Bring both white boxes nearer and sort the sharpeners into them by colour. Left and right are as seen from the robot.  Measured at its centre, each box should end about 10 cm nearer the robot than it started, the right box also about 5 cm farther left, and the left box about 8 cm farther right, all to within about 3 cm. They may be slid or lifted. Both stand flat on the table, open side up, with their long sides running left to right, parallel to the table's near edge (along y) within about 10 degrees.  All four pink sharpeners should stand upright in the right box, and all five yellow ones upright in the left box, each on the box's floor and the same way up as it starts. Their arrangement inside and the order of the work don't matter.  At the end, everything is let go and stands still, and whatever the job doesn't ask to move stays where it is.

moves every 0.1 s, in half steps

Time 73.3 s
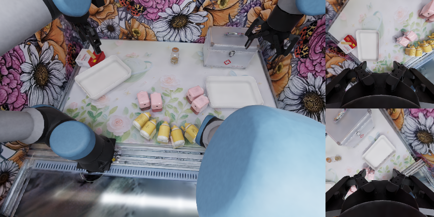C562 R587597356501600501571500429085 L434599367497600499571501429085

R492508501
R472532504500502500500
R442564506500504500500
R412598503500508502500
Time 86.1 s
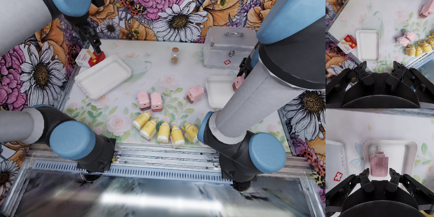C562 R603656372499600500500500400065 L434599367497600499571501429085

R500448502
R463428493500484498500
R426422481500468498500
R437444487502472498500
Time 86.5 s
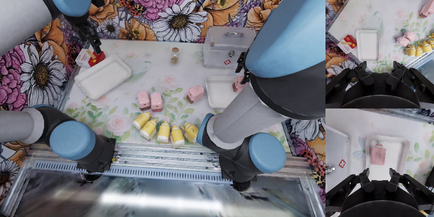C562 R595644370500600499511499401065 L434599367497600499571501429085

R476472496502488500500
R502494504
R502496502
R502496504
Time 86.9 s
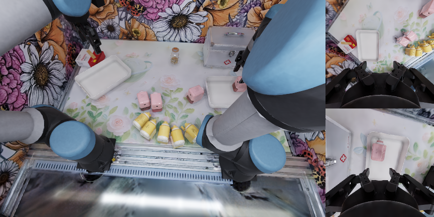C562 R593643370500600499514499401065 L434599367497600499571501429085

R502496504
R502496502
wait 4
R486502501500498500500
R446506500500492500500
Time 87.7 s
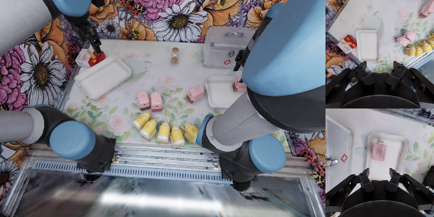C562 R592642370500600500515500401065 L434599367497600499571501429085

R391512494500482500500
R344518480500474500500
R321520461500468500500
R319520445500466500500
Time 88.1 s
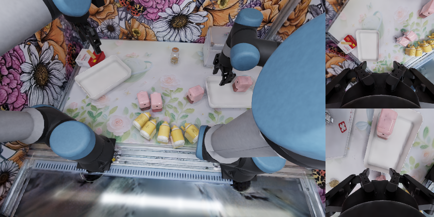C562 R569645368500600500528500404065 L434599367497600499571501429085

R337520434500468500500
R371518435500474500500
R418512452500484500500
R462506475500492500500
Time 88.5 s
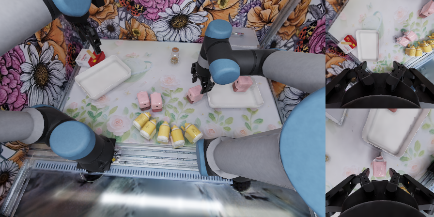C562 R544647357500600500544500410065 L434599367497600499571501429085

R489502491
R498502496
R500504496
R500504496
R498502496
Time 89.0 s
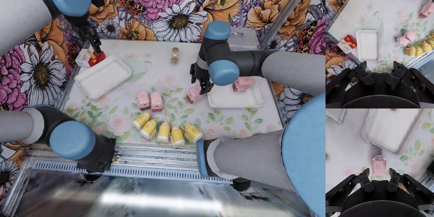C562 R543648356500600500545500411065 L434599367497600499571501429085

hold
hold
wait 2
R500508500
R500516500
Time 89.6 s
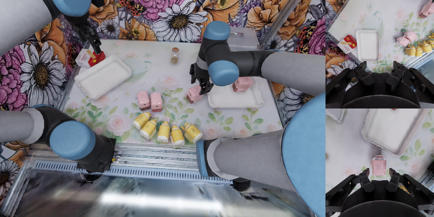C562 R543648356500600500545500411065 L434599367497600499571501429085

R500522500
R500520498
R500518498
R500518498
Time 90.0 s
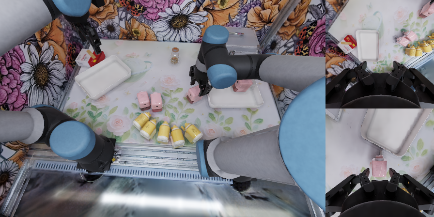C562 R543651356500600501545501411065 L434599367497600499571501429085

R500518500
R500516498
R500514498
R500512498
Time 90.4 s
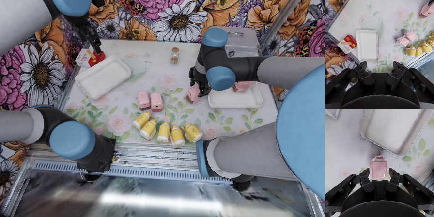C562 R543654356500600501545501411065 L434599367497600499571501429085

R500512500
R500512498
R500512498
R500510498
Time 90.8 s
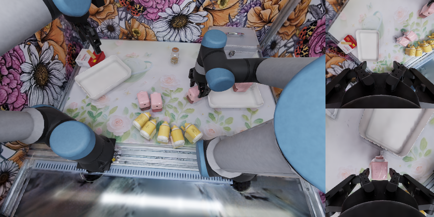C562 R543655356500600501545501411065 L434599367497600499571501429085

R498508498
R500508498
R500510498498502500500
R500510498
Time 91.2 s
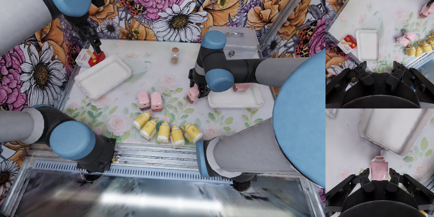C562 R542656356500600500544501410065 L434599367497600499571501429085

R500510498
R500508498
R500508498
R500508500
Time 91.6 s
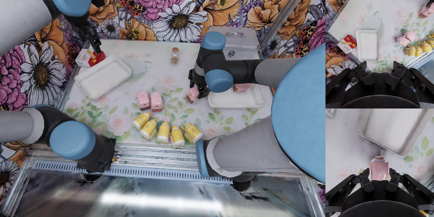C562 R542657356500600500544500410065 L434599367497600499571501429085

R500510500
R500510498
R500506498
R500504498
